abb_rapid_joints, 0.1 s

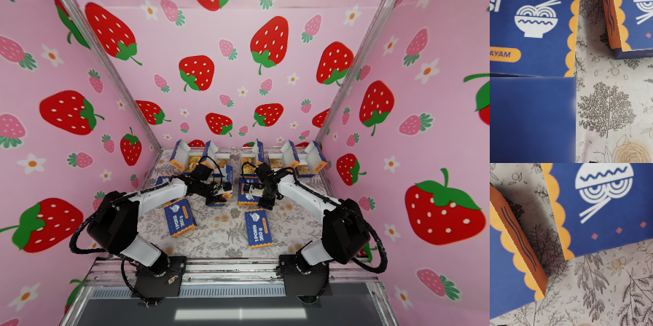R joints 31 88 64 -56 1 -45, 258 -155 112, 14 8 -99, 96 -26 12, 74. L joints -29 95 59 -30 33 51, 269 50 104, 2 -64 -76, -100 -4 1, 15. Camera -73 -51 800, 64 -1 -77, -1 -100 0
T_ROB_R: MoveAbsJ [30.9,88.3,64.1,-56.4,0.6,-44.8], vmax, fine, tool0;
T_ROB_R: g_MoveTo 73.9;
T_ROB_L: MoveAbsJ [-29.4,95.1,58.9,-30.3,33.1,51.4], vmax, fine, tool0;
T_ROB_L: g_MoveTo 15.4;

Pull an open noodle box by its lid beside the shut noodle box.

T_ROB_R: g_MoveTo 73.7;
T_ROB_L: MoveAbsJ [-29.5,95.0,59.0,-31.0,32.9,51.4], vmax, fine, tool0;
T_ROB_L: g_MoveTo 0.0;
